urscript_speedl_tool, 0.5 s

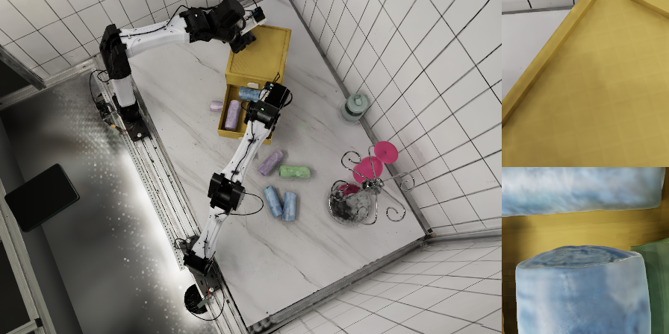R 19 1255 468, -18 92 34, 95 26 -20, 35. L 4 1155 707, 64 73 26, 38 0 -93, 0. Camera 1391, 0 97 23, 100 0 0

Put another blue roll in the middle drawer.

speedl(in_tool([-0.002, 0.002, 0.008, 0.01, -0.01, 0.00]), a=5) # right
rq_move(215) # right
speedl(in_tool([0.000, 0.001, 0.000, 0.01, 0.00, 0.00]), a=5) # left
rq_move(255) # left
